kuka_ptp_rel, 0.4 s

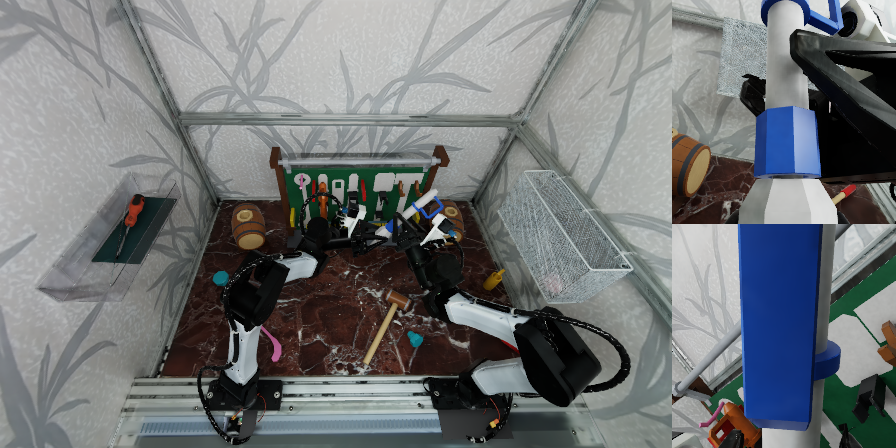R joints 29 80 33 65 10 39, 373 -123 315, 90 32 31, 44 -63 -64, 46. L joints -30 115 68 63 57 -26, 358 -75 258, 3 -99 14, -97 1 23, 38. Camera -116 67 883, 64 -1 -77, -1 -100 1

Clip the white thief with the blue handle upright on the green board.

R: PTP_REL {A1 0.24, A2 -0.14, A3 -0.07, A4 -0.28, A5 0.51, A6 0.12}
R: GRIP(0.2)
L: GRIP(0.0)
